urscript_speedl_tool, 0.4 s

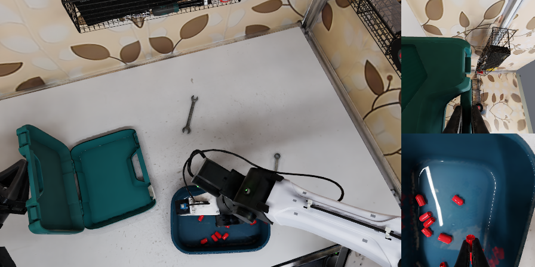R 37 698 82, -24 97 0, -13 -3 99, 4. L -373 553 144, 43 -5 90, -6 -100 -2, 14. Camera 768, 0 93 37, 100 0 0

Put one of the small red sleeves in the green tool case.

speedl(in_tool([0.225, 0.096, 0.058, -0.27, 0.40, 0.06]), a=5) # right
rq_move(255) # right
speedl(in_tool([0.000, 0.000, 0.000, 0.00, 0.00, 0.00]), a=5) # left
rq_move(255) # left
